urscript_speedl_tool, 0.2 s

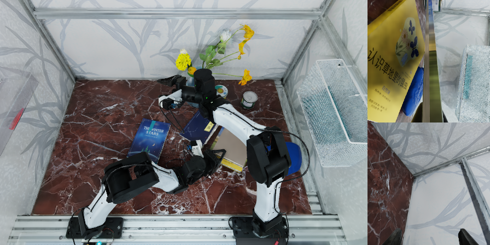R -84 642 542, -93 16 34, 0 -91 42, 56. L 162 833 364, 76 20 61, 11 -98 19, 10. Camera 921, 0 85 52, 100 0 0

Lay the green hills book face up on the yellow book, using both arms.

speedl(in_tool([-0.002, -0.004, -0.002, 0.00, 0.00, 0.00]), a=5) # right
rq_move(97) # right
speedl(in_tool([0.000, -0.003, 0.000, 0.01, 0.01, -0.01]), a=5) # left
rq_move(255) # left
